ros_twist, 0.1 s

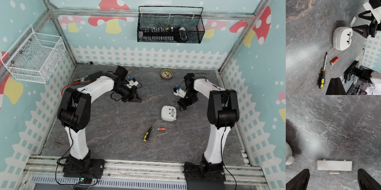R 381 -247 31, -2 1 -100, 65 -76 -2, 70. L 343 44 135, -7 -75 -66, -3 -66 75, 2. Camera -130 19 875, 57 1 -82, 5 -100 2

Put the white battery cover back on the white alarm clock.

right_twist: {linear: {x: 0.000, y: 0.000, z: 0.000}, angular: {x: 0.00, y: 0.00, z: 0.00}}
right_gripper: {position: 0.070}
left_twist: {linear: {x: 0.000, y: 0.000, z: 0.000}, angular: {x: 0.00, y: 0.00, z: 0.00}}
left_gripper: {position: 0.004}
